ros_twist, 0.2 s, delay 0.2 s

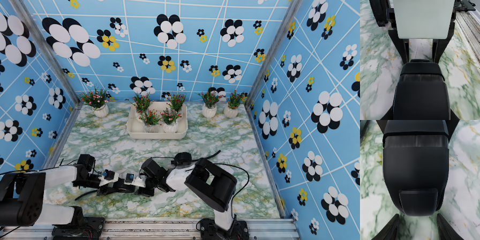R 162 87 14, -3 72 -70, 100 3 -2, 50. L 161 162 41, 1 -87 -50, -100 -3 2, 43. Camera -101 -96 873, 62 -1 -78, 2 -100 3

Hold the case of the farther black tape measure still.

right_twist: {linear: {x: -0.004, y: -0.048, z: 0.018}, angular: {x: -0.02, y: 0.01, z: 0.01}}
right_gripper: {position: 0.050}
left_twist: {linear: {x: 0.000, y: 0.000, z: 0.000}, angular: {x: 0.00, y: 0.00, z: 0.00}}
left_gripper: {position: 0.000}
